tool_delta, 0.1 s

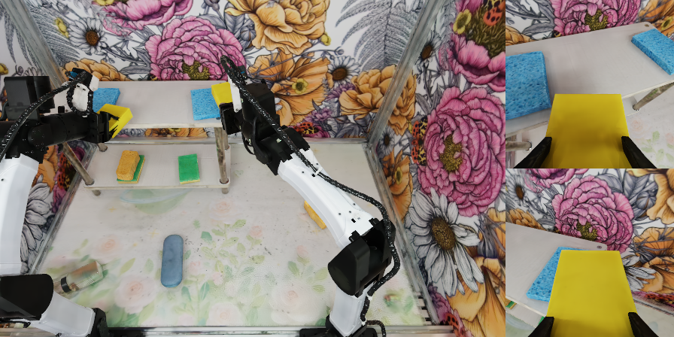R -43 470 606, -37 25 89, 92 -1 39, 57. L -344 474 545, 27 53 81, 95 -2 -30, 58. Camera 880, 1 77 64, 100 -1 0

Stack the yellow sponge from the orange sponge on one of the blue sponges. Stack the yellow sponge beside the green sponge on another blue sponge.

R521484511496503502490 L528455499519504492490
